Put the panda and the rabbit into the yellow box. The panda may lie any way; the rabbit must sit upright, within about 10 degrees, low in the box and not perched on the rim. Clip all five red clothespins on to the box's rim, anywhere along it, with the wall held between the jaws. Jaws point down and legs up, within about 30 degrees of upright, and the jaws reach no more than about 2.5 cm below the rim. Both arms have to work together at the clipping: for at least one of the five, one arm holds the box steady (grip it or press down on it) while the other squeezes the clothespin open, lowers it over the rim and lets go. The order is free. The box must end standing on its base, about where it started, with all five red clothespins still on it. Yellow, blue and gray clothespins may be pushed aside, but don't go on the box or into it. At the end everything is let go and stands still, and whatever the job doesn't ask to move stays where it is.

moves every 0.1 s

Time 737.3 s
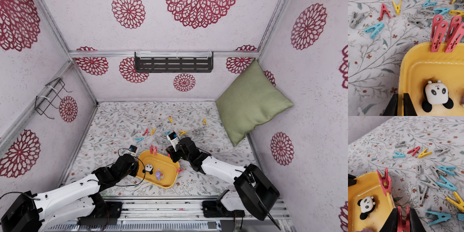C550 R491693353433555550569521569015 L446705340523572565594500467007

R467469496527478518500
R468471495526478517500
R470469494527479518500
R477470494521484514500
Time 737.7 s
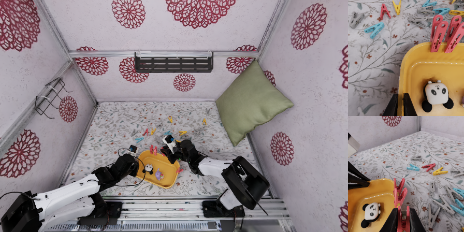C550 R483692352419538544552513584015 L446705340523572565594500467007

R482475494518487513500
R486479495516489511500
R488485495514491510500
R490487495513492509500
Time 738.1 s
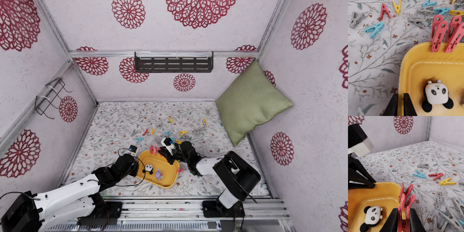C550 R479693351412528538542507591015 L446705340523572565594500467007

R491484496512493509500
R492484497511494508500
R494487498509495507500
R496487498507497506500
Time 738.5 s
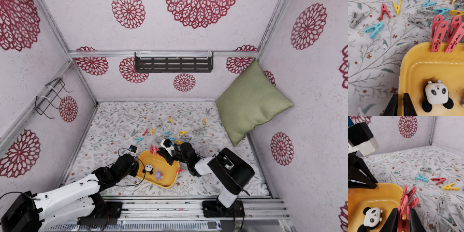C550 R477694351410523536538504592015 L446705340523572565594500467007

R497486498506497506500
R498486498505498505500
R498486498505498505500
R498488498504498504500
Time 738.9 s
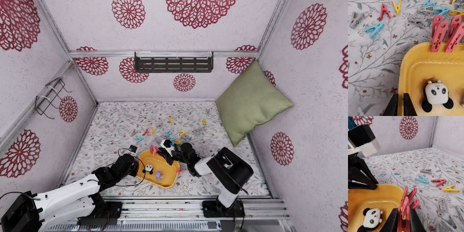C550 R477693350409521536537503593015 L446705340523572565594500467007

R498488498504498504500
R498490499503499503500
R499492500502499502500
R499495500
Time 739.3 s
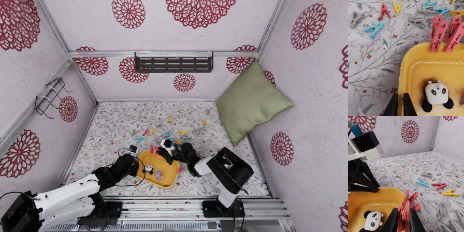C550 R477691350408518535536501593015 L446705340523572565594500467007

R500496500
R500497501
R500497501
R500497501
R500497501
R500497500
R500497500
R500497501
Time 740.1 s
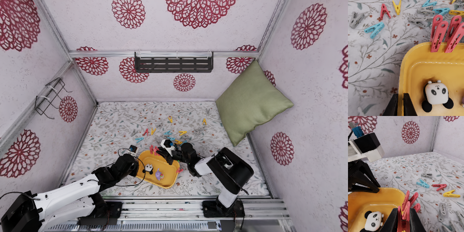C550 R477691350408518535536501593015 L446705340523572565594500467007

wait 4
R500501501
R501501503
R500501503
R500501502
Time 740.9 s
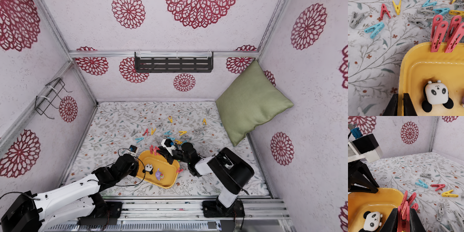C550 R477690351408518535536501593015 L446705340523572565594500467007

R499501500
R499502500
R499502500
R499501500
R499502500
R499502501
R499502501
R499502501
R500503501
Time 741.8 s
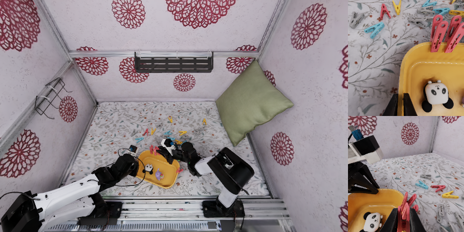C550 R477690351408517535536501593015 L446705340523572565594500467007

R500503500
R500503500
hold
hold
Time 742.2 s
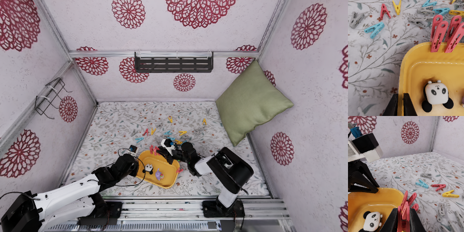C550 R477691351408518535536501593015 L446705340523572565594500467007

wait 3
R500502500
R500504500
R500505500
R500503500
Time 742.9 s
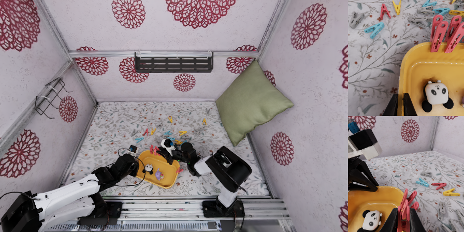C550 R477692351408519535536502593015 L446705340523572565594500467007

R501504500
R501505499
R501505499
R501506499
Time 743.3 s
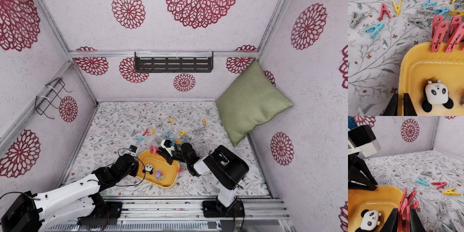C550 R476694351408518535536502593015 L446705340523572565594500467007

R501506498
R502506498
R502506498
R503506498
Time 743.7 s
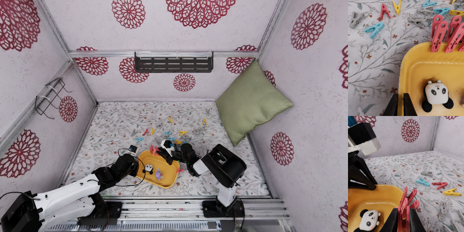C550 R476695351408517534535501594015 L446705340523572565594500467007

R503505498
R503505498
R503504497
R504504498
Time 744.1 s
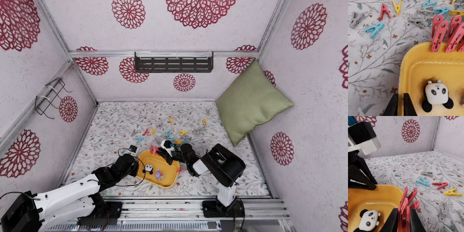C550 R476695351408517534535501594015 L446705340523572565594500467007

R504504497
R503504498
R502502499
hold
